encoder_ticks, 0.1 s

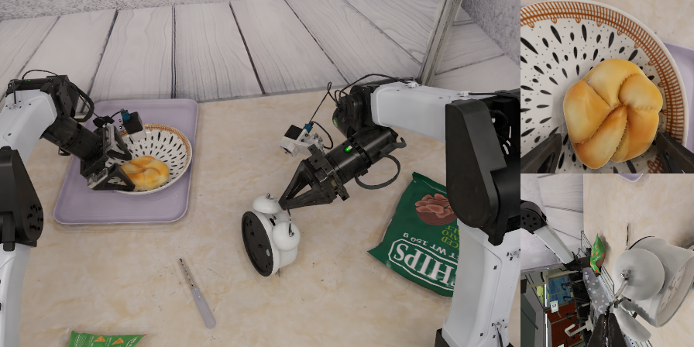R joints 8 110 80 -74 -63 -17, 292 -111 158, -24 87 -44, 13 -42 -90, 4. L joints -3 155 143 -76 35 78, 512 181 43, 0 -57 -82, -99 -11 7, 88. Camera -123 0 718, 65 -10 -75, -16 -99 0
2143,3305,2956,1207,1335,1855,4,2010,3807,3674,1183,2444,2938,88

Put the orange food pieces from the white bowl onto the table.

2129,3401,3033,1100,1449,1721,1,2010,3806,3655,1188,2433,2938,88
